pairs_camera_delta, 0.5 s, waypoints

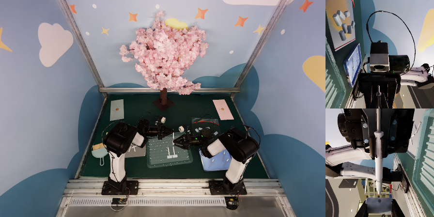R 74 206 795, -100 7 -5, 1 65 76, 31. L 58 149 844, 100 1 0, 1 -65 -76, 4. Camera 883, 0 -63 -77

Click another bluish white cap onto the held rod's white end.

R: position x=+1 y=-7 z=+5 rotation rx=-0.3 ry=+0.3 rz=+0.1 grip=-5 | L: grip=-3
